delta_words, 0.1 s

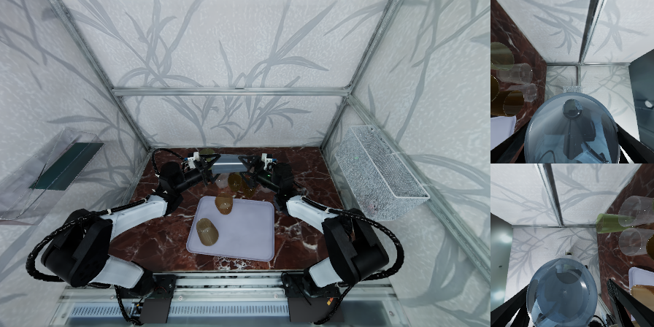R -13 539 431, -82 2 57, 2 100 -2, 94. L -107 529 438, 80 0 60, 0 -100 1, 81. Camera 799, 0 77 64, 100 0 0

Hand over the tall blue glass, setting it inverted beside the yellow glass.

R left 8 up 8 away 8 tipaway 1 cw 1 tipleft 1 open 1 L away 1 tipaway 0 close 12
